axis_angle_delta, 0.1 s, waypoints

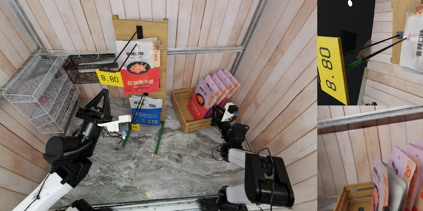R 396 -338 251, 98 11 14, 13 -98 -15, 19. L 259 133 529, 72 -39 57, 56 -14 -81, 2. Camera -94 -9 858, 66 -4 -75, -8 -100 -1

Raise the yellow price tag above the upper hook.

right position: 1.2 -0.8 -0.6; rotation: 0.02 -0.91 -0.42 1.6
left position: 0.0 0.0 -0.1; rotation: 0.38 -0.84 -0.38 0.1; gripper: 0.0
